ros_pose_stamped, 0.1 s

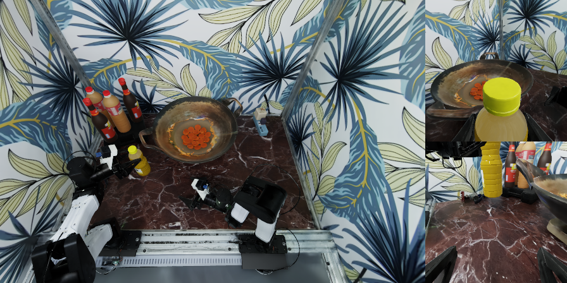R 189 21 122, 41 91 -6, 91 -41 -1, 92. L 263 226 255, 59 -80 1, -80 -59 -3, 51. Camera -128 -67 902, 59 -2 -81, 2 -100 4
right_pose: {position: {x: 0.1889, y: 0.0214, z: 0.1216}, orientation: {x: -0.615, y: -0.390, z: -0.573, w: 0.376}}
right_gripper: {position: 0.0916}
left_pose: {position: {x: 0.2629, y: 0.2264, z: 0.2548}, orientation: {x: 0.622, y: -0.328, z: 0.641, w: 0.310}}
left_gripper: {position: 0.0515}

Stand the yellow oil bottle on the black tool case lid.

right_pose: {position: {x: 0.1861, y: 0.0192, z: 0.1334}, orientation: {x: -0.598, y: -0.385, z: -0.588, w: 0.386}}
right_gripper: {position: 0.0924}
left_pose: {position: {x: 0.2859, y: 0.2585, z: 0.2536}, orientation: {x: 0.649, y: -0.286, z: 0.639, w: 0.297}}
left_gripper: {position: 0.0105}
